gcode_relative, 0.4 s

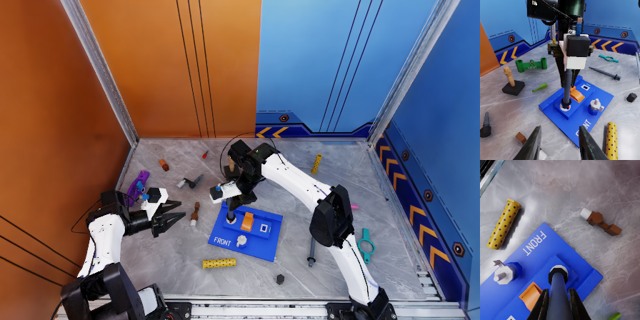R 304 88 136, -20 47 -86, 88 47 5, 18. L 246 242 206, 45 -86 -24, -88 -47 0, 40. Camera -135 49 872, 66 1 -75, 1 -100 -1

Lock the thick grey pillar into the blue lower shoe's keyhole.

T1 G91 G1 X0.0 Y0.6 Z-0.6 A0.0 B0.0 C0.0 S0.0
T2 G91 G1 X0.1 Y0.2 Z-0.4 A0.2 B0.1 C0.0 S40.0
